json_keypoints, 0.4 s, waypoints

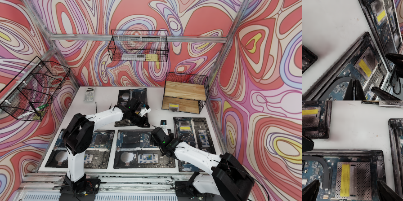R 265 -128 71, 65 10 -76, 5 -99 -9, 93. L 332 -49 79, -4 -69 -72, -48 -62 62, 0. Camera -85 -71 846, 64 1 -77, 2 -100 1
{"right": {"points": [187.6, -140.4, 162.3, 262.2, -72.2, 76.6, 267.8, -184.1, 66.3]}, "left": {"points": [337.2, 34.0, 165.9, 327.3, -54.8, 85.2, 336.9, -42.4, 72.9]}}

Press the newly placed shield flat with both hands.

{"right": {"points": [176.4, -151.1, 163.9, 252.9, -101.7, 77.9, 256.3, -172.5, 69.9]}, "left": {"points": [329.2, 20.5, 162.7, 319.2, -68.5, 82.3, 328.7, -56.1, 69.8]}}
